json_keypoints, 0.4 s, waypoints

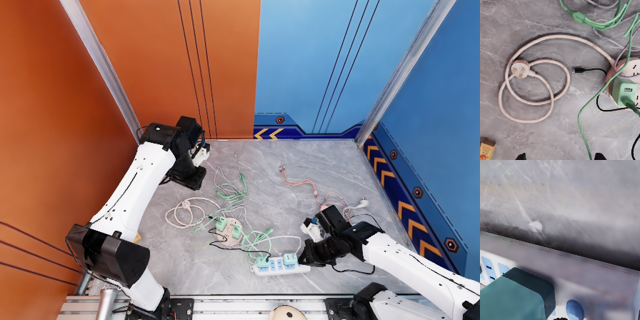R 135 -144 55, -6 52 -85, 1 -85 -52, 0. L 316 212 239, 17 -2 -99, -42 -91 -5, 44. Camera -56 58 793, 65 0 -76, 0 -100 0
{"right": {"points": [142.4, -206.1, 157.1, 134.6, -135.2, 60.1, 134.7, -152.2, 49.7]}, "left": {"points": [295.7, 215.0, 356.9, 302.3, 183.6, 237.0, 329.0, 241.2, 240.3]}}

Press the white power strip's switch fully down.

{"right": {"points": [142.5, -206.2, 157.1, 134.6, -135.3, 60.2, 134.7, -152.3, 49.7]}, "left": {"points": [290.6, 218.7, 374.0, 306.4, 185.4, 255.4, 332.7, 243.5, 259.8]}}
